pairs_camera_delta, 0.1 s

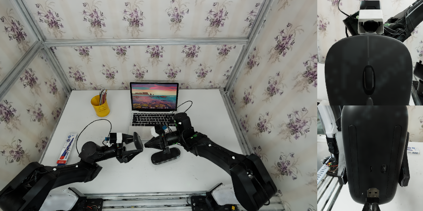R -49 174 723, -96 27 2, -19 -74 65, 0. L -88 166 707, 97 -24 2, 20 74 -64, 56. Camera 876, 1 -64 -77

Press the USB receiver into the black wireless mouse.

R: position x=-12 y=+3 z=+4 rotation rx=-0.5 ry=+0.6 rz=+0.0 | L: grip=-11
